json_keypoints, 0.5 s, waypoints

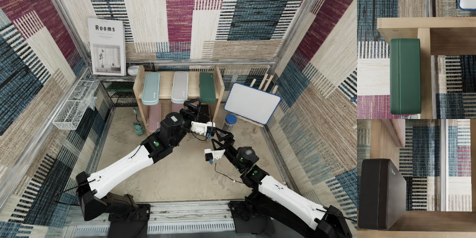R 285 -130 264, 87 49 -3, 2 2 100, 92. L 317 -29 433, 81 -58 -4, -3 3 -100, 92. Camera -106 58 904, 62 -1 -79, -3 -100 -1
{"right": {"points": [180.8, -189.6, 267.2, 283.6, -131.2, 207.5, 286.4, -129.3, 319.8]}, "left": {"points": [219.3, 40.1, 437.9, 315.2, -27.7, 376.5, 318.6, -31.3, 488.8]}}

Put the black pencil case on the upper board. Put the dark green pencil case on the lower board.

{"right": {"points": [180.4, -189.9, 267.6, 283.6, -131.4, 208.6, 285.7, -129.8, 321.0]}, "left": {"points": [218.6, 39.3, 447.0, 314.9, -30.3, 388.5, 317.2, -30.9, 500.8]}}
